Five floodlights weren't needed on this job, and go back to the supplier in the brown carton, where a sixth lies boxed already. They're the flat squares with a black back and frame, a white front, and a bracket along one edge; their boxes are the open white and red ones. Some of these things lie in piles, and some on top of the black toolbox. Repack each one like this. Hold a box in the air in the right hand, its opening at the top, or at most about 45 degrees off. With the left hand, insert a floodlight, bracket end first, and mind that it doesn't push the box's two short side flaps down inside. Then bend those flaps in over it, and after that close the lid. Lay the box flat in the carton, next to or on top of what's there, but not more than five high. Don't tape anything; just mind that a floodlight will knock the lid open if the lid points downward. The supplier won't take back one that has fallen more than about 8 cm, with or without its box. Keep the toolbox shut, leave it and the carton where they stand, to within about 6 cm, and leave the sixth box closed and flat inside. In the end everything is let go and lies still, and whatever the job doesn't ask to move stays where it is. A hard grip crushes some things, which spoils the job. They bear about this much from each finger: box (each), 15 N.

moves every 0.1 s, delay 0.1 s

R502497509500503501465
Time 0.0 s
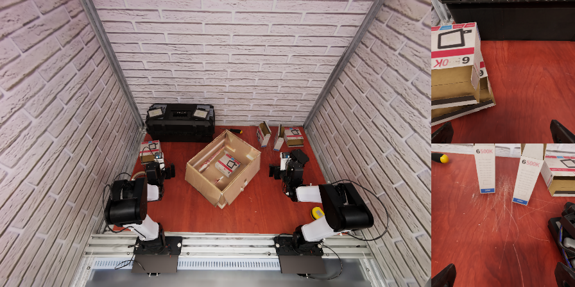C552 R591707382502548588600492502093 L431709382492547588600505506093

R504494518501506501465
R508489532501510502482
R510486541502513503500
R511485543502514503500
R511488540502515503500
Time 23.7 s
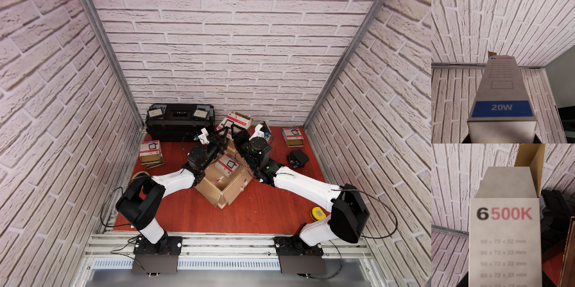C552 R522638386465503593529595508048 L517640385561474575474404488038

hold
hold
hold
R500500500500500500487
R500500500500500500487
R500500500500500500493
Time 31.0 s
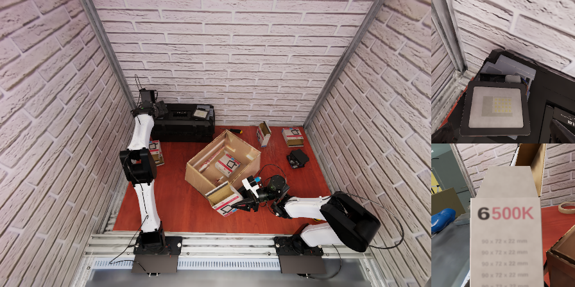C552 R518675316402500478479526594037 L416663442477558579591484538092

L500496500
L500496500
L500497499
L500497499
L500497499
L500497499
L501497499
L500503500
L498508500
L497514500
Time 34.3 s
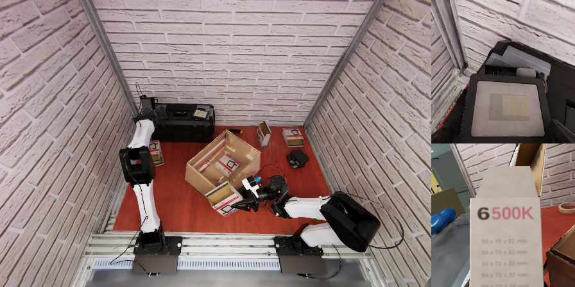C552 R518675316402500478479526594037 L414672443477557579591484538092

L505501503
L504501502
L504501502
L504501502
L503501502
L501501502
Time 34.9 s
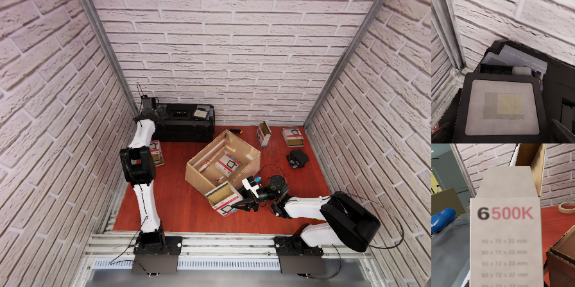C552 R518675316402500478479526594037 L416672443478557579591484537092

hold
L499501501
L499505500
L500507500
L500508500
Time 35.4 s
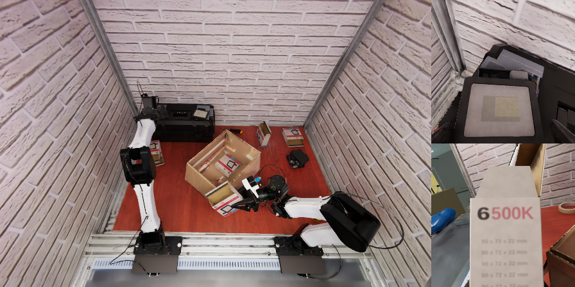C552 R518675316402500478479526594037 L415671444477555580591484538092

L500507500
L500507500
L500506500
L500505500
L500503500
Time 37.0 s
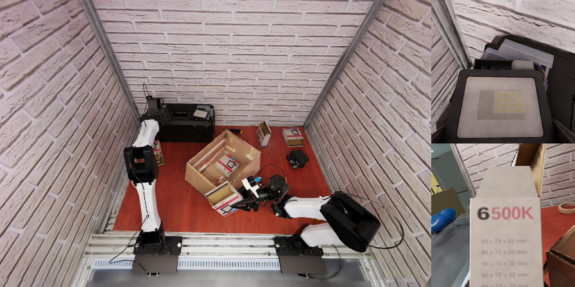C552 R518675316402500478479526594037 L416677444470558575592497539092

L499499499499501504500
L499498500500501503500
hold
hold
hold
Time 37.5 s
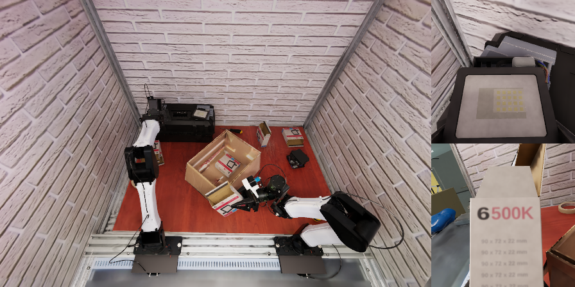C552 R518675316402500478479526594037 L416677444469558575592500538092

hold
L500499500500500501460
L500499500500500500460
L500499500500500500460
L500499500501500500460
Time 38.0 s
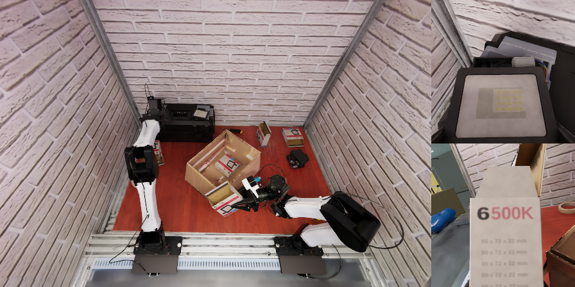C552 R518675316402500478479526594037 L416677444468558575592501538090

L500499500500500500460
hold
hold
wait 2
R495496498503507500500 L500493500
R490492495506514500500 L500488500
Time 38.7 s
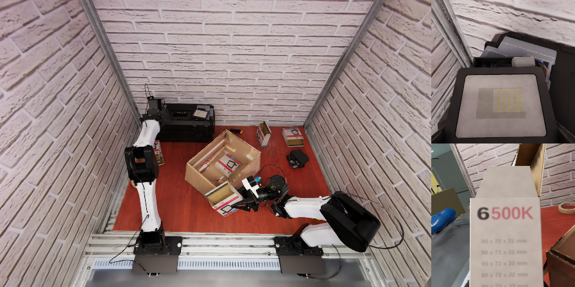C552 R518675316402500479480526594037 L416677444468558575592501538090

R492493496506513500500 L507477487498506504490
R497502503503511498500 L514468475497513508490
R500515510498509496500 L525464457494523514490
R501517508497506495500 L534458443493530518490
R502513505498504497500 L539455440495535520490
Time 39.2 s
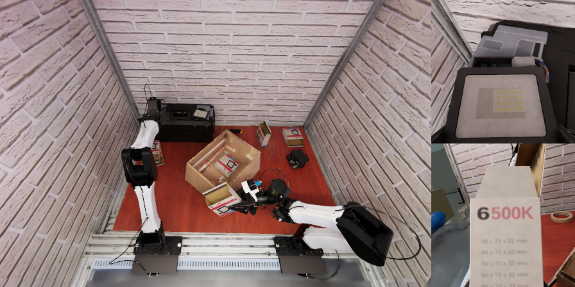C552 R515670314401499488488520597037 L422672430476564573597517518090

R502511503499503497500 L540455442497538521490
R502509502 L539459443498539522490
R501505501 L539465443497539522490
R501502501 L540470441497539522490
L541471440497540522490
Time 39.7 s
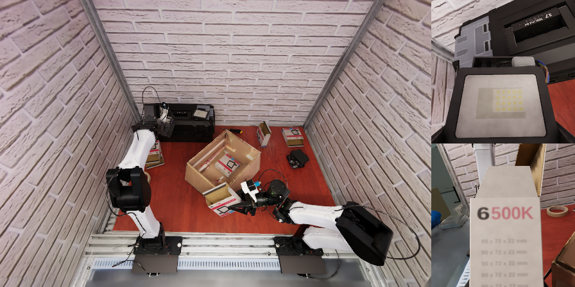C552 R515673315401501490490521597037 L434661409491565576589540477090

L540473438498540522490
L540474437499540522490
L540477436499540522490
L540479436499540522490
L539481436500540521490
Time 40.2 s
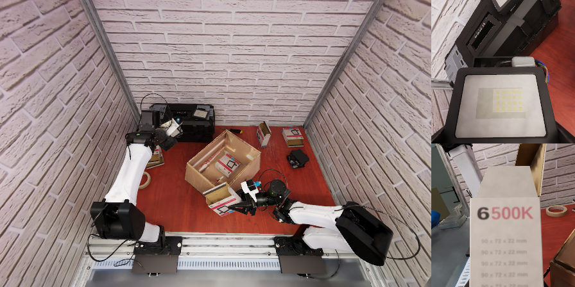C552 R515673315401501490491521597037 L448650386508566574554560441090

L539484434500540521490
L538486433500540521490
L538486433500540520490
L536485433501539520490
L535481433503539519490
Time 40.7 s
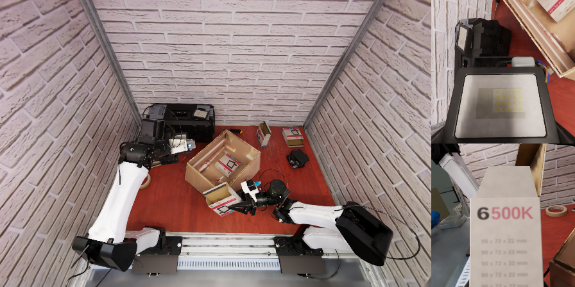C552 R515673315400501490491521597037 L463644363523571567501568427090

L534477433505538518490
L531477433506537518490
L528479434507536519490
L525482436507535519490
L522484437508533519490
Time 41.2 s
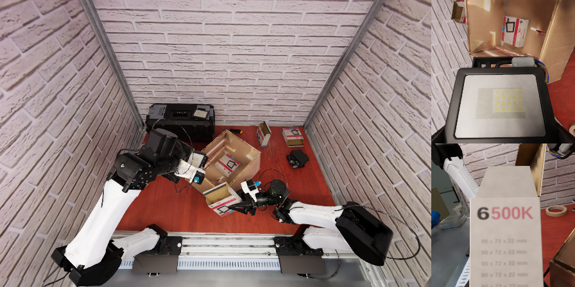C552 R515673315400501490491521597037 L480635338540573556449568448090

L520485439508531519490
L518496450507525516490
L517509463506517513490
L510519482504506509490
L506522494502498505490
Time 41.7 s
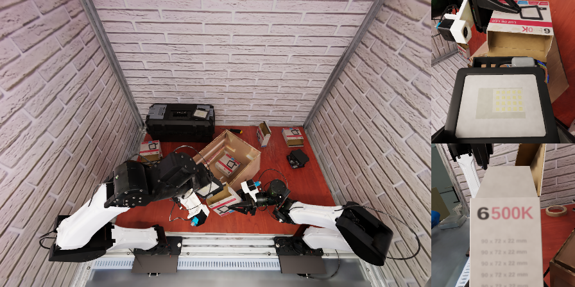C552 R515673315400501490491521597037 L492633316548576544421559484090

L501514502500495501490
L500503504500494497490
L500495502500496495490
L500495501500496495490
L500495500499497495490
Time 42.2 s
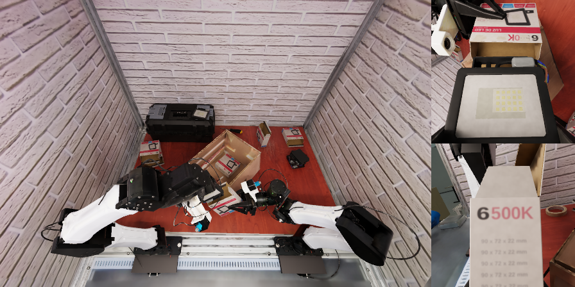C552 R515673315400501490491521597037 L492638317543578547419555482090

L500496500499497495490
L500496500499498496490
L500498500499499497490
hold
hold
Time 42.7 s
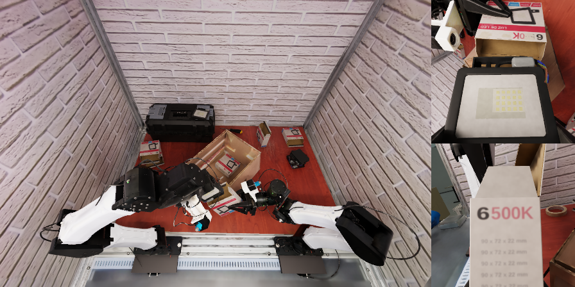C552 R515673315400501490491521597037 L492636317545576547422559480090

L501502499
hold
hold
hold
hold
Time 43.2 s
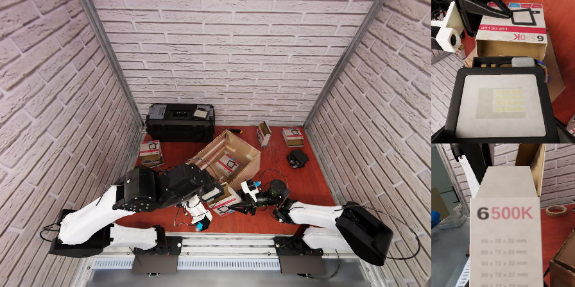C552 R515673315400501490491521597037 L492637317545576547422559480090

hold
L499505504499499497490
L500509507499499494490
L500510508499500492490
L504505505499502492490
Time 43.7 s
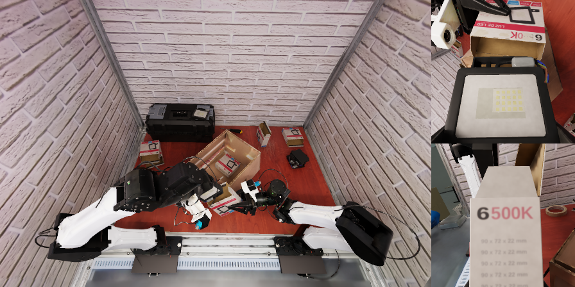C552 R515673315400501490491521597037 L490641319546576547424561475090

L508501504500503493490
L511501504501504495490
L510503504501504497490
L509504505501503498490
L507502504501503498490
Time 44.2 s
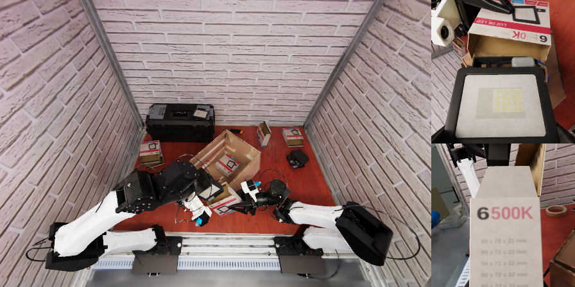C552 R515673315400501490491521597037 L492643321550574546428564475090

L506500502501503499490
L504498500502502499490
L504497499
L503498500
L502498500
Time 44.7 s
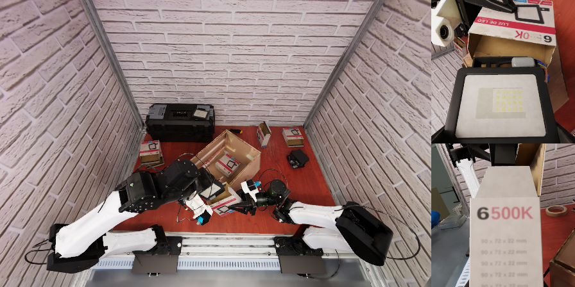C552 R515673315400501490491521597037 L492644322551573546428565475090

L502499500
hold
hold
hold
hold
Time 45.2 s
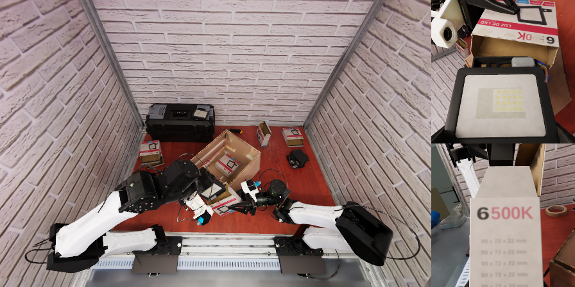C552 R515673315400501490491521597037 L493643322551572546428566477090

hold
L502503500
L504507500
L506510500
L507510501
L501507500
L495504499
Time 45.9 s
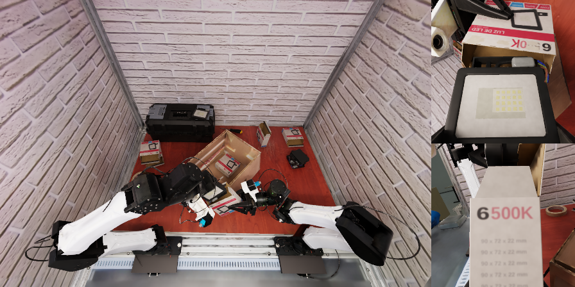C552 R515673315400501490491521597037 L495648321550573546426564478090

L490503498
L488503498
L495503499499500503490
L501502501498501507490
L505501501498502511490
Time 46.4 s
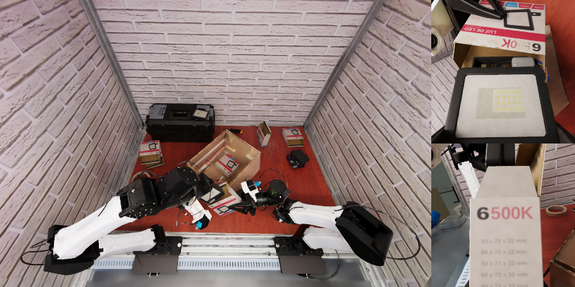C552 R515673315400501490491521597037 L492649320551572546427565479090

L506498501498502513490
L504498500498503514490
L501498500498502514490
L500495500499501510490
L501494500499501507490
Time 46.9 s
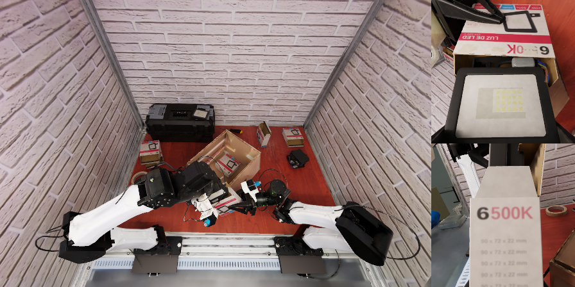C552 R515673315400501490491521597037 L498648322542580543418553480090

L502493500499500505490
L504491501499500504490
L500495500499500503490
L494500499
L491502498
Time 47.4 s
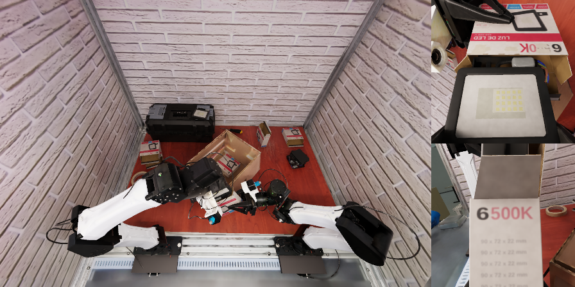C552 R515673315400501490491521597037 L501646323540581543416551481090

L489504497
L487506496
L488506496499499503490
L490504497
L492503498
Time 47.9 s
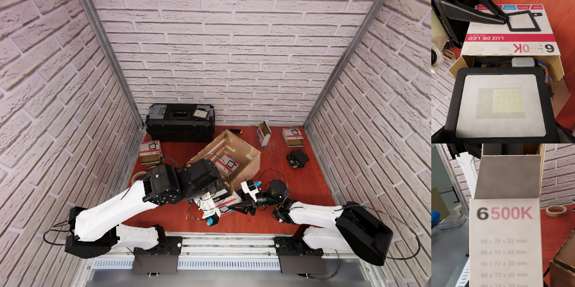C552 R515673315400501490491521597037 L499647322540581543416551481090

L493504499499499503490
L493504499499499502490
L493503499
L493502499
L495501498
L497501499
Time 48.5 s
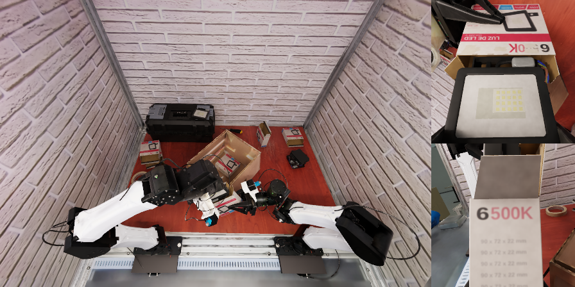C552 R515673315400501490491521597037 L498647321539582542416550481090

L498501499
hold
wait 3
L503502500
L505505500
L507507500
